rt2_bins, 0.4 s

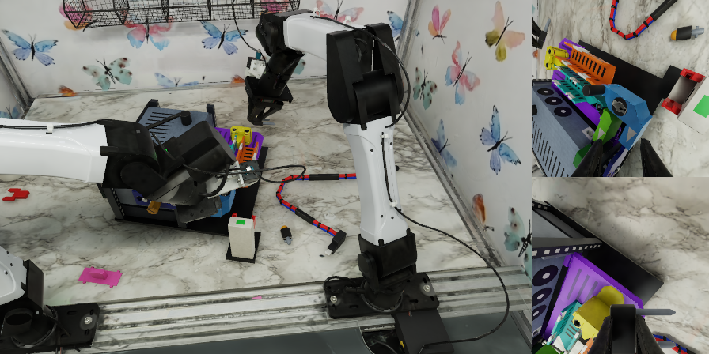R 428 -112 126, 10 38 -92, 26 -90 -35, 23. L 170 -8 154, 56 -26 -78, -83 -18 -53, 37. Camera -307 -70 685, 69 -6 -72, -10 -100 -1

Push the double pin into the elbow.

0 92 132 152 157 144 144 255 141 119 136 94 143 141 147
